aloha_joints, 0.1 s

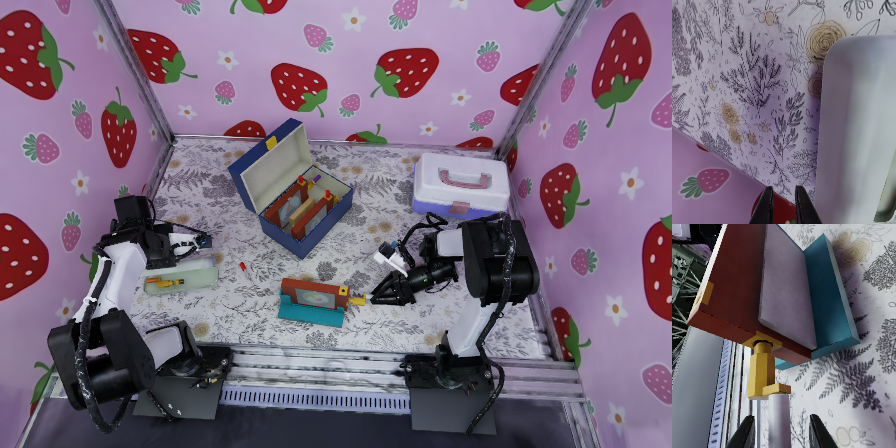R joints 6 101 39 -55 -64 -68, 158 -135 71, -28 87 -39, 70 -9 -70, 33. L joints 20 61 39 -38 5 98, 251 377 113, 49 8 -87, -86 -15 -49, 13. Camera -194 -42 911, 56 1 -83, 4 -100 1
[0.351, 1.069, 0.686, -0.669, 0.082, 1.718, 0.14, 0.110, 1.757, 0.687, -0.958, -1.121, -1.191, 0.35]

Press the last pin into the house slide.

[0.338, 1.071, 0.709, -0.724, 0.056, 1.695, 0.00, 0.110, 1.757, 0.687, -0.958, -1.123, -1.191, 0.35]
